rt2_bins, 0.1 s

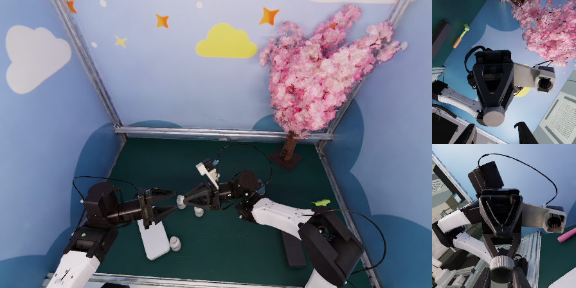R 233 86 305, -27 96 12, 75 28 -60, 22. L 225 125 313, 32 -94 -13, 59 9 81, 42. Camera -56 -1 860, 68 0 -73, -1 -100 0

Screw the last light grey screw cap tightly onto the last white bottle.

0 128 128 128 128 128 128 255 128 128 128 128 128 128 137
